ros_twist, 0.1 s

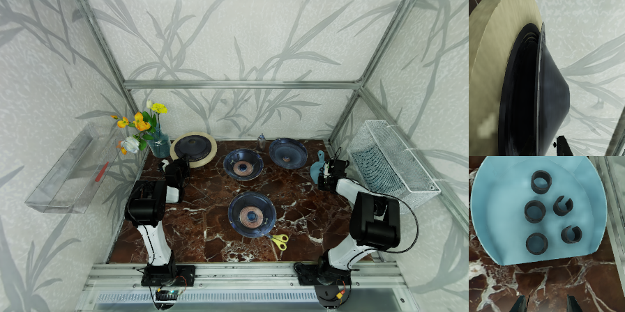R 385 -420 59, 48 -28 -83, -22 -96 20, 34. L 506 293 130, 99 -6 -12, 12 -1 99, 18. Camera -116 47 890, 64 0 -77, 0 -100 0

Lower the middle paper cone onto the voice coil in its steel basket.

right_twist: {linear: {x: 0.000, y: 0.000, z: 0.000}, angular: {x: 0.00, y: 0.00, z: 0.00}}
right_gripper: {position: 0.034}
left_twist: {linear: {x: -0.018, y: 0.002, z: -0.092}, angular: {x: 0.02, y: 0.55, z: 0.02}}
left_gripper: {position: 0.018}
